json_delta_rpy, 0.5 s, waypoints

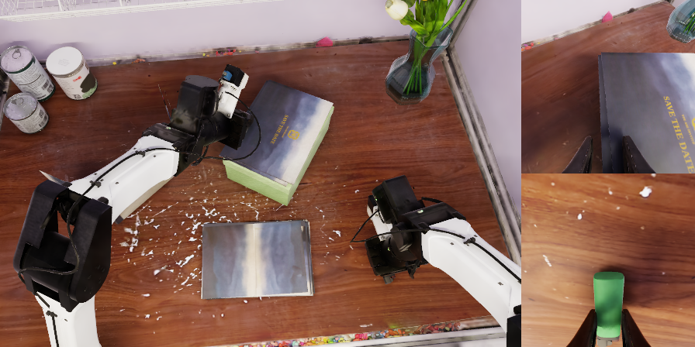R 224 -235 24, 4 1 -100, 23 -97 0, 25. L 509 50 107, 61 -48 -64, -52 -84 13, 30. Camera 9 -6 874, 43 2 -90, 1 -100 -2

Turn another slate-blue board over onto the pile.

{"right": {"position": {"x": -2.7, "y": -1.3, "z": 17.6}, "rotation": {"roll": -0.4, "pitch": -0.1, "yaw": 0.0}, "grip": 0.48}, "left": {"position": {"x": -13.9, "y": -25.6, "z": 2.2}, "rotation": {"roll": -0.1, "pitch": 0.0, "yaw": -0.3}}}
